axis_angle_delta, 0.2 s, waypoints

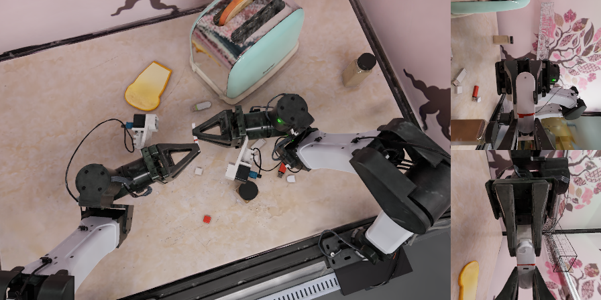R 337 -1 177, 16 99 4, 0 -4 100, 16. L 305 24 178, 12 -99 0, -2 0 100, 15. Camera 164 7 750, 21 -8 -97, -30 -95 1

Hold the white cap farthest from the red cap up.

right position: -3.3 0.8 -0.5; rotation: -0.25 -0.25 0.94 3.2; gripper: 0.0
left position: 3.0 1.6 0.4; rotation: -0.07 0.02 1.00 3.3; gripper: 0.0
